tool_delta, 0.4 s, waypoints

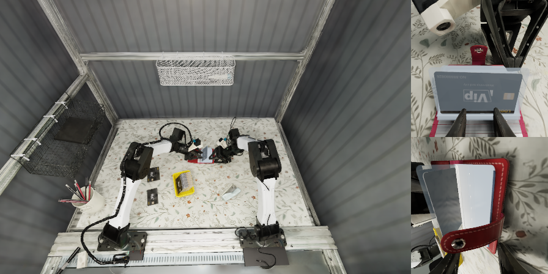R 41 860 526, -75 66 -3, 66 75 -2, 42. L -35 871 565, 86 51 -3, -2 -2 -100, 32. Camera 886, 0 78 63, 100 1 0

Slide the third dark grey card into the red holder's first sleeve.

R501499500500500500501 L501500500501500499501
